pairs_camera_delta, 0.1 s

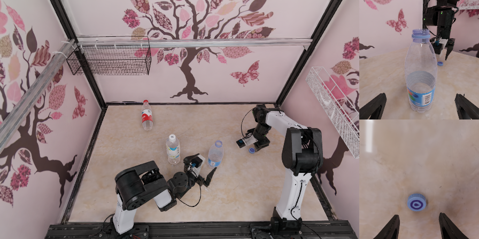R 385 137 970, 1 66 75, -34 -70 63, 55. L 116 194 832, 69 -52 50, 72 52 -45, 92. Camera 874, -1 -65 -76

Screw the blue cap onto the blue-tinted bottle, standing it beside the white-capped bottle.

R: position x=+2 y=+6 z=+4 rotation rx=+0.2 ry=+0.1 rz=+0.1 grip=+1 | L: position x=+10 y=+1 z=+15 rotation rx=+0.0 ry=-0.1 rz=+0.1 grip=+1
